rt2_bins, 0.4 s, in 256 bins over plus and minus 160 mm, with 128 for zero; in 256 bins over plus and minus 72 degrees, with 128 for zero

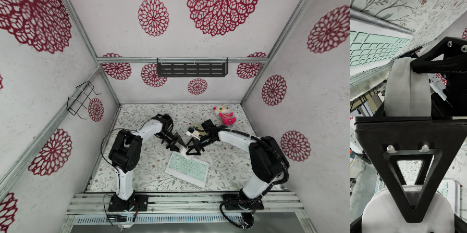R 247 -19 126, -29 87 -39, 75 -5 -66, 88. L 254 11 126, -43 -76 -48, 48 -64 60, 40. Camera -57 60 798, 64 -1 -77, -1 -100 0

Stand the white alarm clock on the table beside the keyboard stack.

0 126 123 129 127 129 129 0 129 128 129 128 128 128 255
